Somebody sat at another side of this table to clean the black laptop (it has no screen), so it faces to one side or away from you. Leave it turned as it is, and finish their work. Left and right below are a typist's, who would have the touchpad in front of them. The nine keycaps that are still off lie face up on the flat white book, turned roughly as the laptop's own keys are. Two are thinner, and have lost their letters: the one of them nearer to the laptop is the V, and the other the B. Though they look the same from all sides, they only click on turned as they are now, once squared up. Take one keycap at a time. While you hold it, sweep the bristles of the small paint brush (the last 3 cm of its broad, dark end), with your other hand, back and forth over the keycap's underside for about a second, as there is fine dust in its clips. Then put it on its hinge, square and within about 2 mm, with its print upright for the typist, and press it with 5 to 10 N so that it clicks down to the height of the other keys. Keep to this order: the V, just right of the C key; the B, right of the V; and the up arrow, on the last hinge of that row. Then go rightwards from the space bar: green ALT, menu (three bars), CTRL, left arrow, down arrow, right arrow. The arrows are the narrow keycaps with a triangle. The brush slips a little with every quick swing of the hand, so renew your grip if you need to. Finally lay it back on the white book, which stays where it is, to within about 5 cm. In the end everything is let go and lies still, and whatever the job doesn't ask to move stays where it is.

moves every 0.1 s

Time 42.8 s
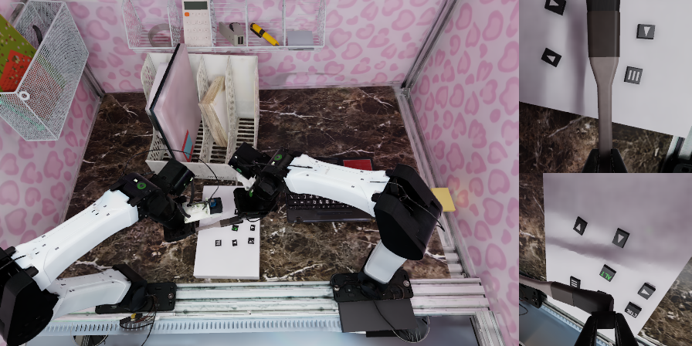C560 R483692327458590489587543522015 L451695319524597502525496403009

R501504501 L503494505
R501503501 L501497503
R501503500 L501499501
R500503500
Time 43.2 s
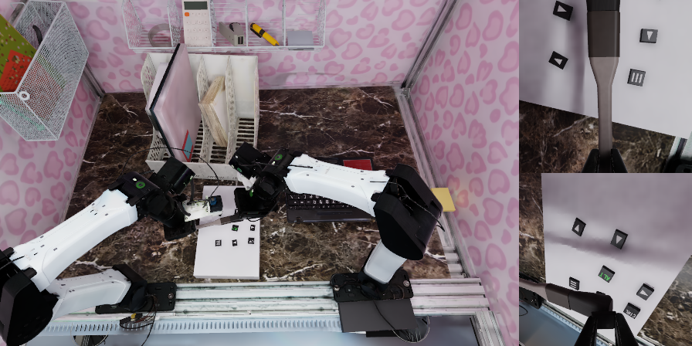C560 R483692327458590489587543522015 L451694320524597504525497403009

R500503500
R500502500
R500502500
hold
hold
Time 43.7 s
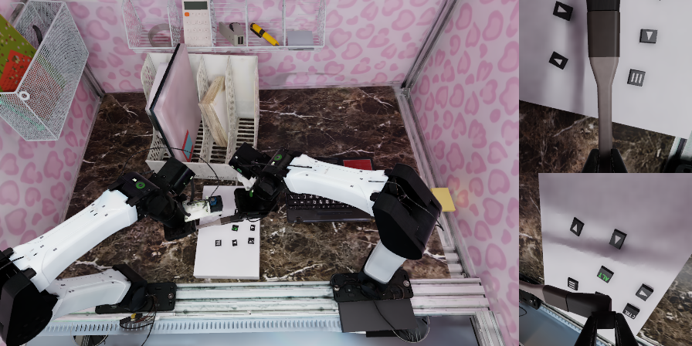C560 R484692327459590489588543522015 L451694320524597504525498403009

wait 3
L499499506
L497498511
L500498504
L503499495
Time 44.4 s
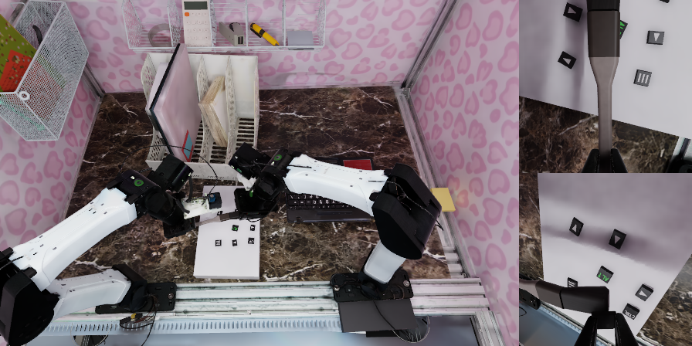C560 R484692327459590489588543522015 L451693322524597505526498403009

L505501485
L504501481
L499503491
L494505502497499501491
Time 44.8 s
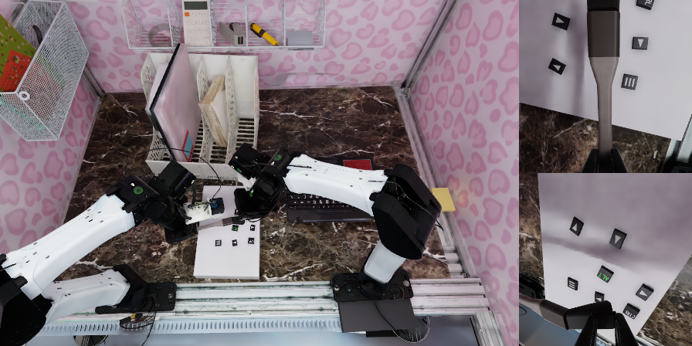C560 R483692327459590489588543522015 L452692319525597506524500403009

L493506511497499501491
L493505515497500501491
L499503505
L505500494499503499491
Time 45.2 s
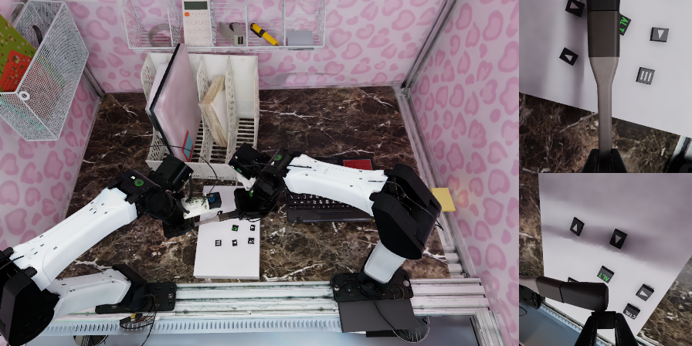C560 R483692327458590489588543522015 L450693322523597505527499404009

L507500484499503499491
L507500480
L500503490
L495506501497499501491
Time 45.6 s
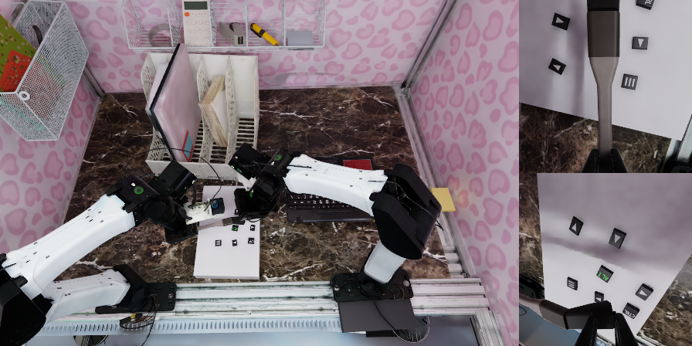C560 R484692327459590489588543522015 L452692319525597507524500403009

L493506510497499501491
L493506515497500501491
L499503505
L504500495499503499491
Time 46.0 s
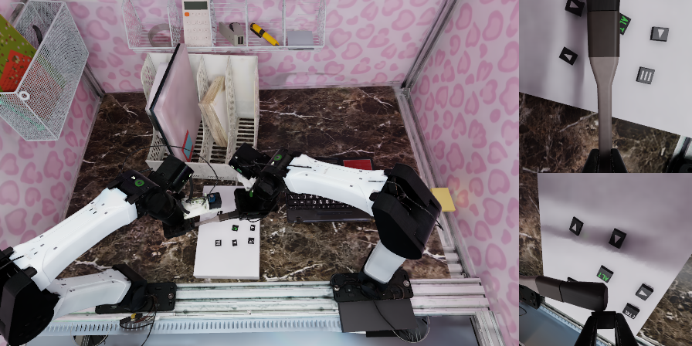C560 R484692327459590489588543522015 L450694322522597505527499404009

L507500485499503498491
L507500480
R509498504500501498500 L498506482
R519496508500502496500 L489512486497499500491
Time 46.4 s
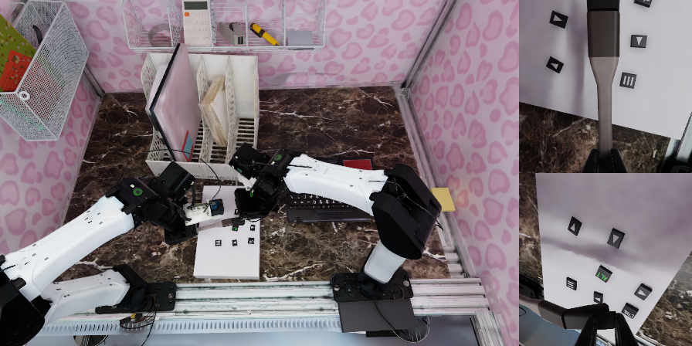C560 R485693328459591488588542521015 L452693318525597506524500403009

R532496514501503494500 L483515489497499501491
R540495516502503493500 L482515490
R541493515503501493500 L484515490
R543493513503501493500 L487513490497502500491
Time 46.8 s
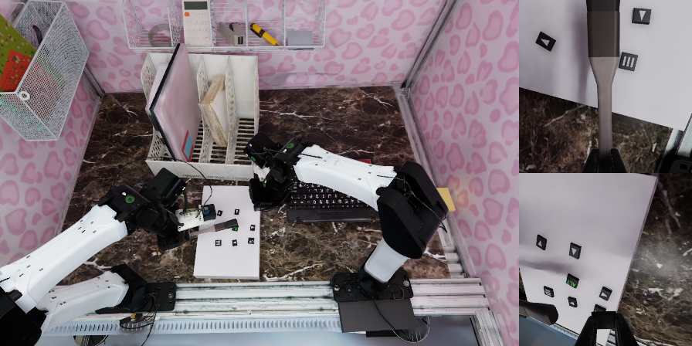C560 R493693334464593491592537515015 L447695316524597507527500404009

R545496512502500492500 L491512491497503499491
R545498511502500491500 L493510492497503499491
R547500510501500491500 L496509492497503499491
R547500510501500491500 L498507494498503499491
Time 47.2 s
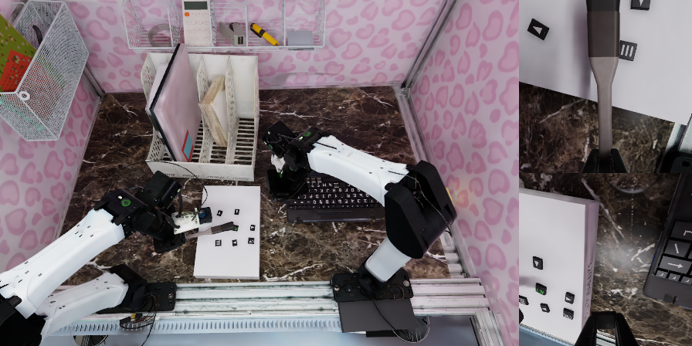C560 R507692341472596494595529511015 L445697315524597506526500403009

R546500509501500491500 L499506494498502500491
R545501510502500491500 L499505495497502500491
R545501509502499491500 L499506495497502500491
R544501509502499491500 L498506495497501500491
